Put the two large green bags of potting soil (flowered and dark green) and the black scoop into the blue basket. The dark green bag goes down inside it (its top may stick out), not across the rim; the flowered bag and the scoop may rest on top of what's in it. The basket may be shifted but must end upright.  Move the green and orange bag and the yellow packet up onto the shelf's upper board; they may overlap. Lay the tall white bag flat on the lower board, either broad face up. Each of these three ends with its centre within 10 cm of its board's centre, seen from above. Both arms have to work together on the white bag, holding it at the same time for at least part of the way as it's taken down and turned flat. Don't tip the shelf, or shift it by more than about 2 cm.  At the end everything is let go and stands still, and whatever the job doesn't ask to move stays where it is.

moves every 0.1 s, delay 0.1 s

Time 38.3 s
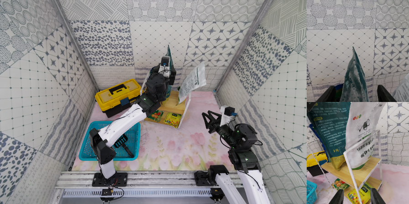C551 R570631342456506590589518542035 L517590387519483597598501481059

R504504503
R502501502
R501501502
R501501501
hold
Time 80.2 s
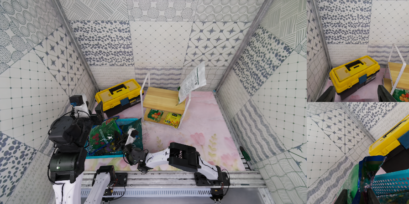C551 R450666332443479580552566554028 L436606337499509600600499501060

R500503500500500498536
R499507501499501495507
R498508502499501494500
R498509502499501494500
R499508502499501495500
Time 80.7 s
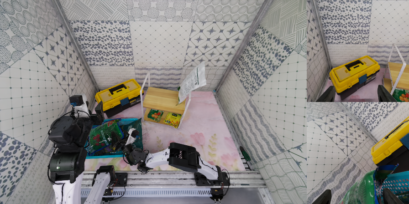C551 R450665332443477579549568554068 L436606337499509600600499501060

R499506502500501496500
R502504500500501497500
R504502497
R510500489
R517498482
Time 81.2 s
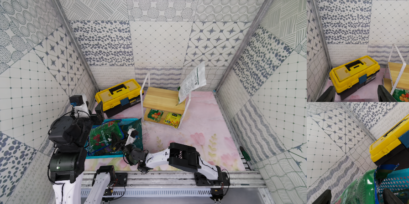C551 R449666332443479579551567554068 L436606337499509600600499501060

R527491478498503501500
R536484479497504504500
R544475490495507509500
R548470501493508512500
R538476507493508511500
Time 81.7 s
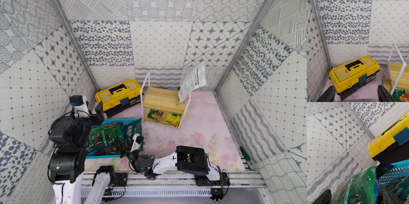C551 R459664323442483579552567553069 L436606337499509600600499501060

R538485514492509511500
R539494519491510510500
R540501521491510508500
R541503526490511510500
R543505532489512512500
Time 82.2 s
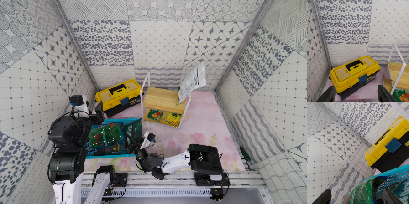C551 R472656325449483585547577544069 L436606337499509600600499501060

R540510532489512511500
R537519533489512511500
R534525534488512512500
R530527531489511511500
R528530531489511512500
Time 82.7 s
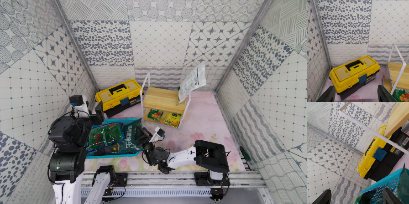C551 R485659336462487591539587529069 L436606337499509600600499501060

R526533531489511513500
R522532527490510510500
R521540527489510509500
R520548527489510508500
R520551527489510507500
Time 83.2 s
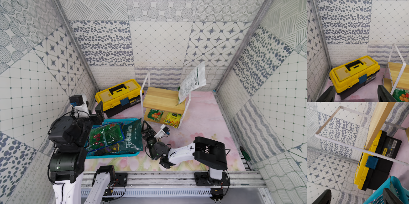C551 R492665345472492596526595515069 L436606337499509600600499501060

R522553529489511508500
R524552528489511510500
R523548526490511509500
R523547524490511508500
R522543520491510507500
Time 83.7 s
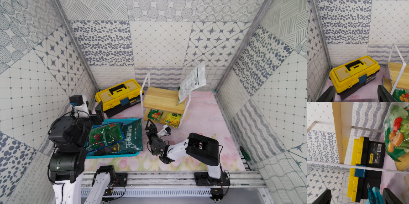C551 R497679355481500598514599502069 L436606337499509600600499501060

R520539518492509506500
R519536516493509505500
R516530512495507502500
R514527510496507501500
R514525509496506501500
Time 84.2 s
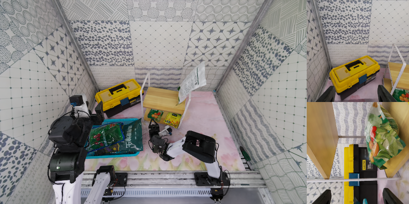C551 R501686359486506599504600495069 L436606337499509600600499501060

R514525510496506500500
R515525510496506500500
R514525510496506499500
R513525509496506499500
R512524508497505499500
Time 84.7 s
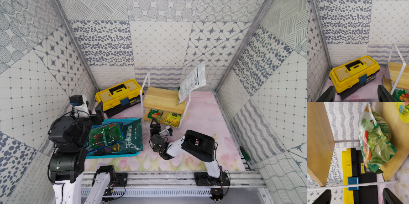C551 R503689361489508599499600492069 L436606337499509600600499501060

R511522507497505498500
R510519506498504497500
R509516505498504497500
R509516505499504497500
R509516505499504497500
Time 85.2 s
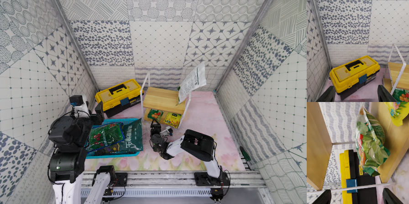C551 R504691362490509599498600491069 L436606337499509600600499501060

R509515505499504497500
R508512504499504497500
R506505502500503499500
R504501501
R502500500
